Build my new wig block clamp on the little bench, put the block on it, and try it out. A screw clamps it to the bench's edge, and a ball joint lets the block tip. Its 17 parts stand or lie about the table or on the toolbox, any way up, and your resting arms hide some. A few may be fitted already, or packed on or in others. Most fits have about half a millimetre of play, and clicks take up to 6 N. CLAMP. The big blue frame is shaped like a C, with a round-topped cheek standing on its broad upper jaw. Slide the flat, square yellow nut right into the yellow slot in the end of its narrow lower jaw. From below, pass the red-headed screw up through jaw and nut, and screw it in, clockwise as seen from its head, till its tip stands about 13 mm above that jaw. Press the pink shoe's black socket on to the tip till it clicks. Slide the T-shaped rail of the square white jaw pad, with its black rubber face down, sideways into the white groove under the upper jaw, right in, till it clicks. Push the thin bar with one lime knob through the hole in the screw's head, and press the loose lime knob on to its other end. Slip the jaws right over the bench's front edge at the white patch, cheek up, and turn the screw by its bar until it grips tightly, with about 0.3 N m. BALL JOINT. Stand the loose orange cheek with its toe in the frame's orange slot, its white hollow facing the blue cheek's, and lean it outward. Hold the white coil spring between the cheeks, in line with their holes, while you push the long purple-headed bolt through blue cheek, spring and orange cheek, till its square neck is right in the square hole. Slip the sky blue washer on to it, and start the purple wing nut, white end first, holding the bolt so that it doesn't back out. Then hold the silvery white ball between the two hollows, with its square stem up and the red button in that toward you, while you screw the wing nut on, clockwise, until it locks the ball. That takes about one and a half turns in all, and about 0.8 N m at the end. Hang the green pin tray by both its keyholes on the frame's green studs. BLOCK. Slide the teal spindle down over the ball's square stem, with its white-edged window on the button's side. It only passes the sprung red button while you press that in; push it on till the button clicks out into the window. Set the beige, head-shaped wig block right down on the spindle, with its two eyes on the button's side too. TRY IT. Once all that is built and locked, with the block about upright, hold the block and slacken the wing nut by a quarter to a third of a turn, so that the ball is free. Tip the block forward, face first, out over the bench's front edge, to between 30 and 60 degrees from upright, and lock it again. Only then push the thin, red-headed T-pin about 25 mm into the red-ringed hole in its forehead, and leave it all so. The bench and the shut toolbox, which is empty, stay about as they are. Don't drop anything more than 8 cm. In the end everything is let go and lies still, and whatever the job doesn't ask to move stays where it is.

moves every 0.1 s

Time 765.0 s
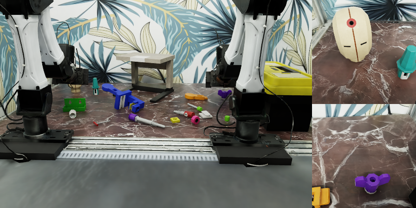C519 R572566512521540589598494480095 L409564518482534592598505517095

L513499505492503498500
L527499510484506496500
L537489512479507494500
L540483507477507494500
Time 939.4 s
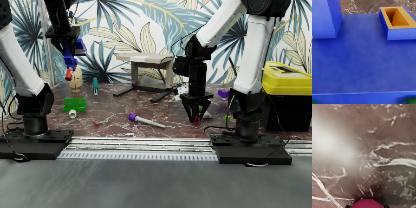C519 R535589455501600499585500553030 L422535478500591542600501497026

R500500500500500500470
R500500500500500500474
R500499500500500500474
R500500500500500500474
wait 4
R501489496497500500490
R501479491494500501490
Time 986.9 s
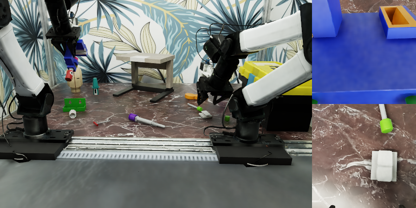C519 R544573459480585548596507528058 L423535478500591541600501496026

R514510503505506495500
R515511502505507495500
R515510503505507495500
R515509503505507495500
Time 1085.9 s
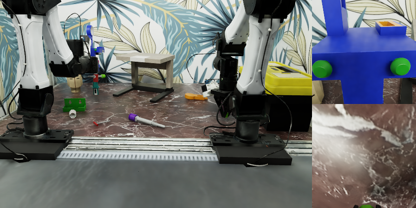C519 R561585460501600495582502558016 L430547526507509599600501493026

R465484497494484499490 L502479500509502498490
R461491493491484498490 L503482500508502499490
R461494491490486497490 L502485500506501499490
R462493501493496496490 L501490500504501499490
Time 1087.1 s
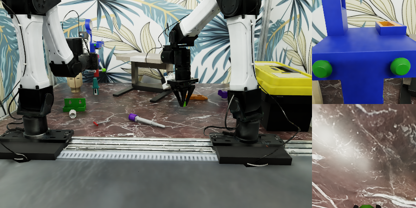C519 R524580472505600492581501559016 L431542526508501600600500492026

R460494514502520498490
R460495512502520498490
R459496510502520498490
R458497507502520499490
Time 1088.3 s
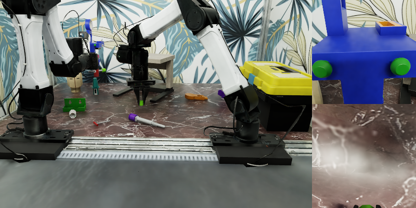C519 R485581477500600497598501518016 L431542526508501600600500492026

R481501498501511499490
R482501496501509499490
R485500497501508499490
R488500497501506499490
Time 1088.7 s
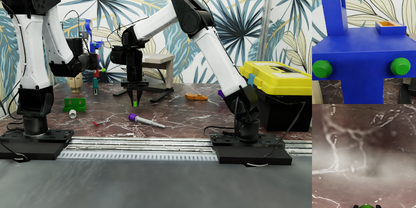C519 R480582477499600498599501511016 L431542526508502600600500492026

R490499498501506499490
R490500498501505499490
R490500498501505499490
R489500498501504499490
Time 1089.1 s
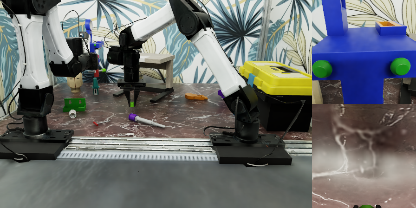C519 R477582476498600498600502507016 L431542526508502600600500492026

R492500499501503498490
R495499499501502498490
R498499499
hold
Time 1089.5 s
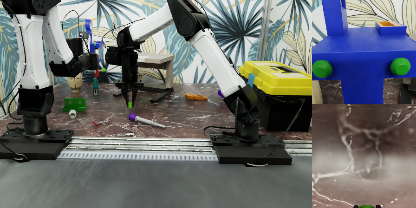C519 R476583476498600498600502506016 L431542526508502600600500492026

hold
hold
hold
hold
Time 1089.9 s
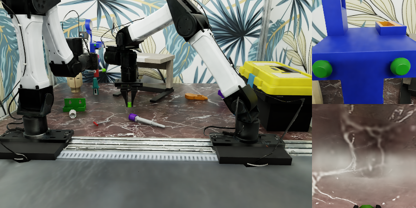C519 R475582475499600498600501505016 L431542526508502600600500492026

R502500502
R502500502
R501500502
hold
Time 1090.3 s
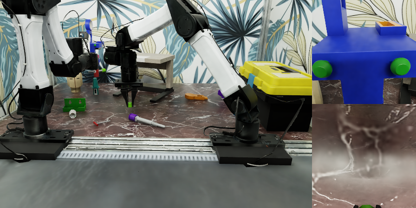C519 R476582476500600499600500505016 L431542526508502600600500492026

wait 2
R498506502501500501490
R496511503502500502490
R495514504502500502490
R498517502
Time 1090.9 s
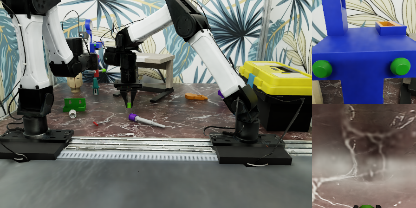C519 R475584477499600500600501505016 L430543526508502600600500492026

R500517500
R502516499
R501514499
R502514499499500500490
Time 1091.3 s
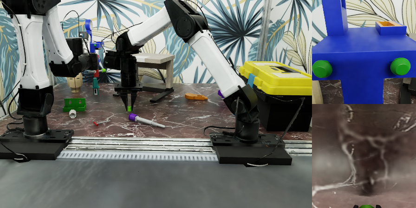C519 R475587476499600501600501505016 L430543526508502600600500492026

R502513498
R503512498
R503509498
R502507499
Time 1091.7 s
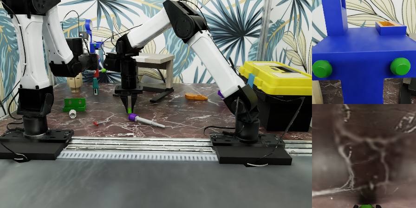C519 R475589476499600500600501505016 L430543526508502600600500492026

R502506499
R502506499
R502506499
R502505499
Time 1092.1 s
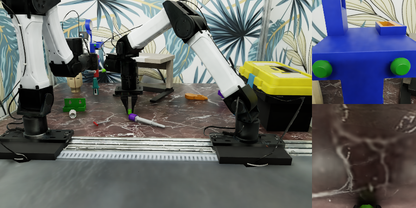C519 R475590476499600500600501505016 L430543526508502600600500492026

R501503499
hold
hold
hold
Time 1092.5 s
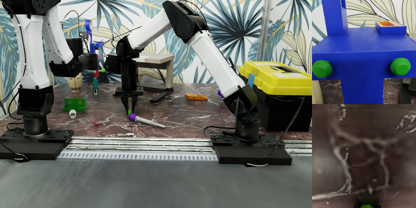C519 R475590476499600500600501505016 L430543526508502600600500492026

R499499499500500500516
R500499499500500499516
R500499500500500499514
hold
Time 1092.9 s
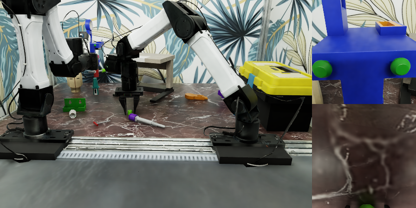C519 R475590476499600500600501505031 L430543526508502600600500492026

hold
hold
R502491499499500499500
R504483498499500498500
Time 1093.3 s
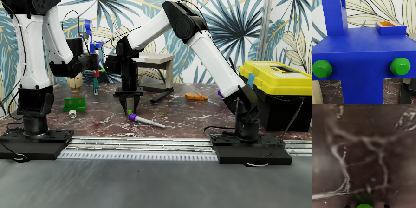C519 R476590476500600499600500505031 L430543526508502600600500492026

R502469499500500499500
R499458501501500501500
R499463501
R500473500
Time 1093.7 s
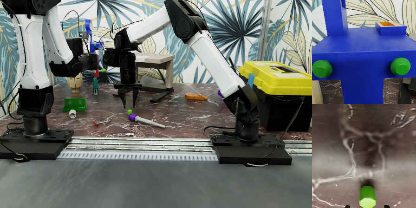C519 R475584476501600499600499505031 L430543526508502600600500492026

R503481498
R501482499
R499482501502500503500
R499482501502500503500
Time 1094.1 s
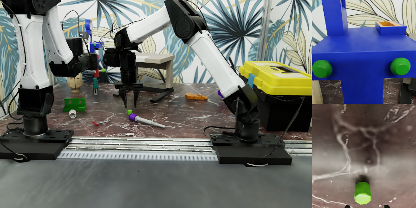C519 R476583475503600497600498505031 L430543526508502600600500492026

R498483502502500503500
R498486502502500503500
R498492501
hold
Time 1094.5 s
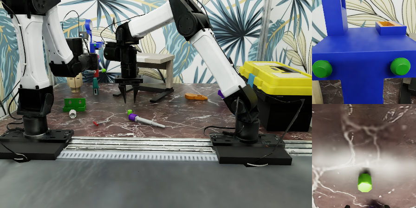C519 R476578476500600500600500505031 L430543526508502600600500492026

R500503500
R500503500
R500503500
R500503500
R500503500
R500503500
R500503500
R500503500
R500503500
R498497513506497505480
R495492526512494510480
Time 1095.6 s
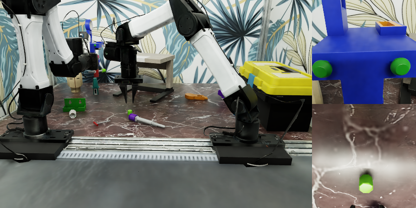C519 R475578476499600500600501505022 L430543526508502600600500492026

R496485534517491514490
R497474541521489516500
R497467544523488516500
R496465543525487515500
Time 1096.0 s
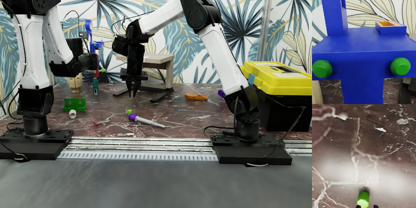C519 R476575484487598512598512514012 L430543526508502600600500492026

R498467540526487513500
R500468537526488512500
R502465537527489511500
R503461538528489511500
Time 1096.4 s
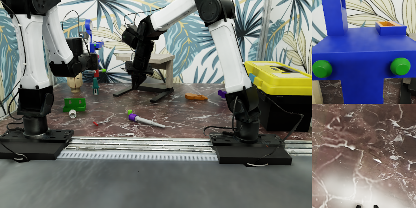C519 R478568494472591531594519529012 L430543526508502600600500492026

R505458537529490510500
R507457536530491509500
R509455534531492507500
R510454532531493507500
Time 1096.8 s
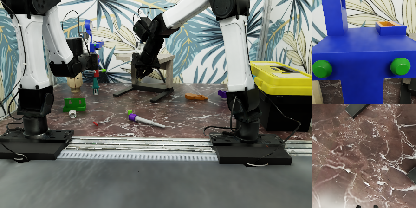C519 R483559502463580548590517541012 L430543526508502600600500492026

R509457529532494507500
R507462527532496507500
R502470521532497508500
R498475517532498510500
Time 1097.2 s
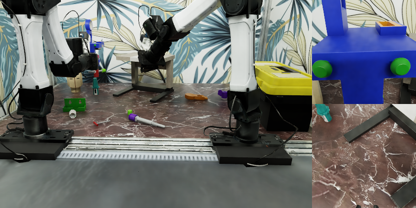C519 R486554506458565563587509549012 L430543526508502600600500492026

R500475512533500512500
R502470510534501514500
R507461506535502515500
R510453502535503517500
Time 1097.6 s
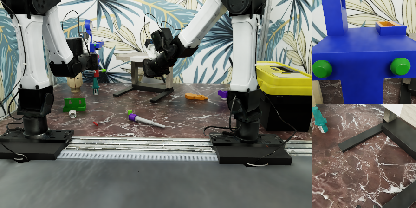C519 R490558506455550574586504550012 L430543526508502600600500492026

R514452495534503516500
R517454490533504516500
R511458493526503513500 L514503495499504501490
R503461498520502511500 L528505490498508501490
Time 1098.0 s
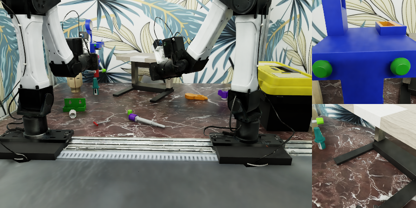C519 R496554503454529584587500549012 L431543526508502600600500492026

R498462502515501509500 L539509485496511501490
R498470501511500507500 L533508488497510501490
R498478499508500505500 L530509487496509501490
R499481499507500504500 L532511485496510502490
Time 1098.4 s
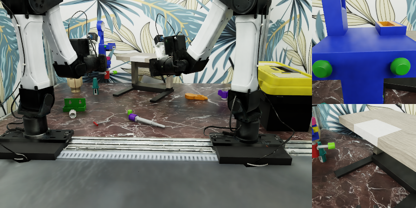C519 R495549504453520586588500548012 L443543522520503598598500480026

R499485498505500504500 L537512481495511502490
R500490499504500503500 L529510486496509502490
R500495499 L528510485496509502490
L529511483496509502490
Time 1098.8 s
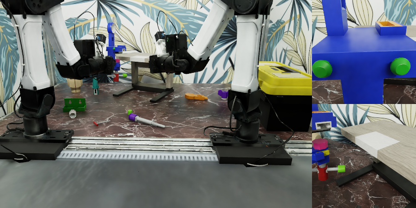C519 R495544503452513587588500548012 L454545516532506595595500468026

L531512481496510502490
R500503500 L535511484496511502490
R500503500 L533510491496510502490
R500503500 L522508497496506502490
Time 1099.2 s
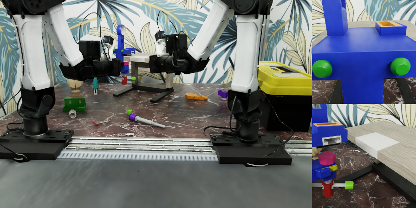C519 R495544503452513587588500548012 L464547511541508591591500459026

R500503500 L517507507497504502490
R500502500 L515505516498502501490
R500502500 L515503520
R500502500 L514504518
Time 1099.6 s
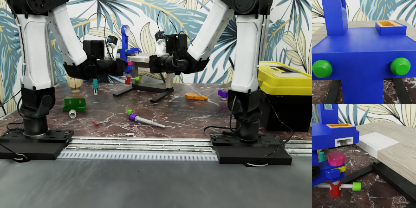C519 R495544503452513587588500548012 L467547513542508590591500458026

R500502500 L511505515
R500502500 L510506514
R500502500 L510507514
R500502500 L510507513
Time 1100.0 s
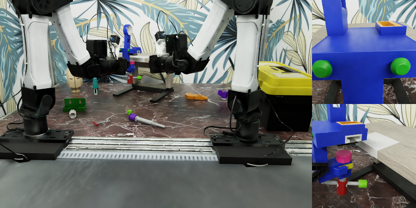C519 R495544503452513587588500548012 L469547516543508590590500457026

R500502500 L510507514
R500502500 L508506512
L506507510
L505508507
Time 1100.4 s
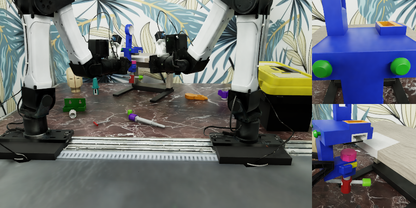C519 R495544503452513587588500548012 L470547517543508590590500457026

L504508507
L504508507
L504507507
L503506505
L502504503
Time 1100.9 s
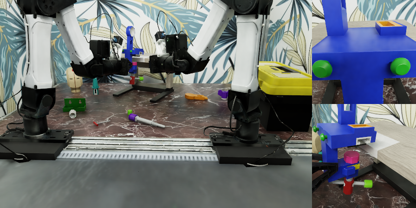C519 R495544503452513587588500548012 L471548519543510589590500456026

L501501501
hold
hold
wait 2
L502499505
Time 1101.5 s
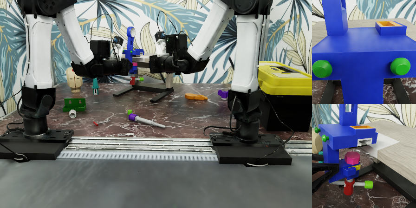C519 R495544503452513587588500548012 L471549519544511589590500456026

L504499509501500499490
L505500510
L504502509501500499490
L502502505
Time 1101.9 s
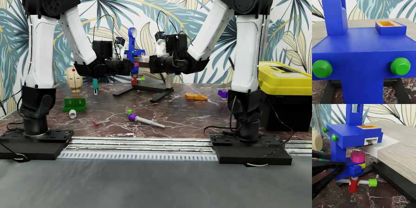C519 R495544503452513587588500548012 L473550522544511589590500456026

L501501503503500498490
L501498502504500498490
L501498502505500497490
L501497502505500498490
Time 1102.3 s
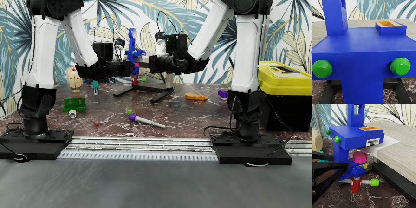C519 R495544503452513587588500548012 L473551523544508590590500456026

L502497503505500498490
L502497503504500498490
L502497503505500498490
L501498503505500498490
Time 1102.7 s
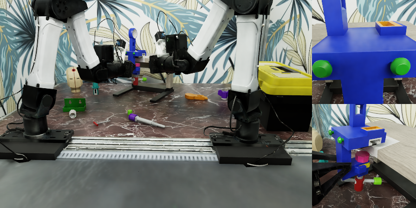C519 R495544503452514587588500548012 L474551525544505590590499456026

L501499503505500498490
L501500503504500498490
L501501503504500499490
hold
